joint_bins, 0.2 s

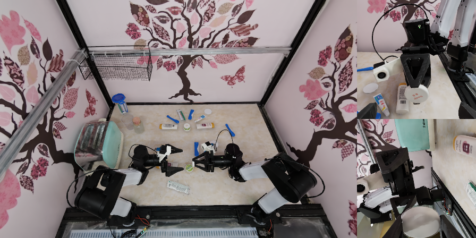R joints 31 92 22 61 -58 89, 209 -13 141, 1 100 -9, -14 -9 -99, 39. L joints -20 83 17 66 68 -2, 207 59 178, 2 -100 -1, -100 -2 1, 89. Camera -127 63 881, 64 0 -77, -1 -100 -1

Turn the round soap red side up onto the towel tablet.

128 129 127 129 129 128 67 128 128 127 128 128 128 249
